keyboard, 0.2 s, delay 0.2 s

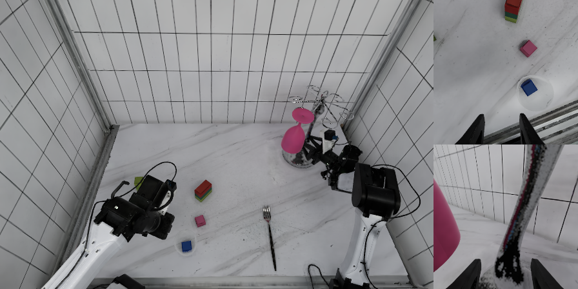R 376 783 690, -59 3 81, 81 4 58, 56. L -155 726 315, 13 93 34, 92 1 -38, 36. Camera 897, 1 76 65, 100 -1 0

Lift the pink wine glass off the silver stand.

R> d20 r11 s31 k2 e2 l2
